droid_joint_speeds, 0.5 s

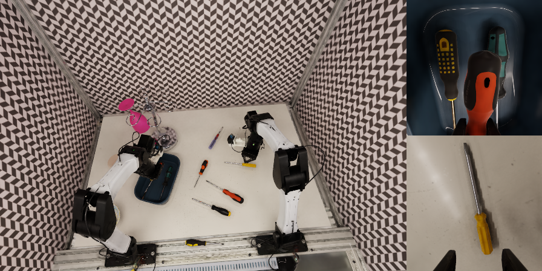R joints 8 120 99 -76 -10 -56, 368 -225 78, -14 15 -98, 88 -43 -19, 42. L joints -15 95 70 -57 4 6, 307 210 90, 9 -10 -99, -37 -93 6, 17. Camera -93 -8 993, 55 -1 -84, -7 -100 -3

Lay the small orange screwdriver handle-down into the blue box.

[-0.02, -0.16, -0.25, 0.23, 0.16, -0.25, 0.54, 0.00, 0.00, 0.00, 0.01, 0.02, 0.00, 1.00]
